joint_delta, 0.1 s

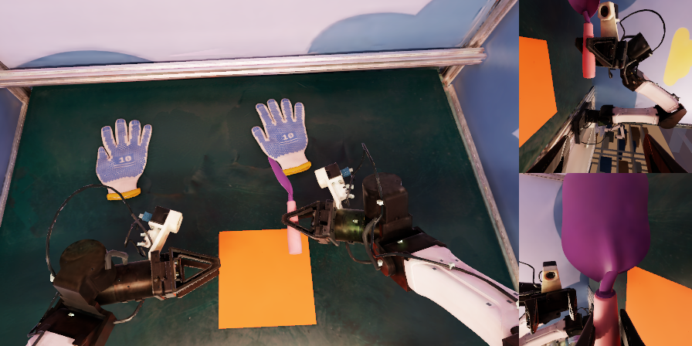R joints 16 96 41 17 -54 51, 326 -80 119, 24 90 -36, 0 -37 -93, 21. L joints -16 79 24 38 64 -74, 238 68 176, 12 -98 -13, 1 -13 99, 72. Camera 158 -6 760, 39 -3 -92, -6 -100 0

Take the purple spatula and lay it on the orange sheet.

R562499425807541721479 L504501490524513491499
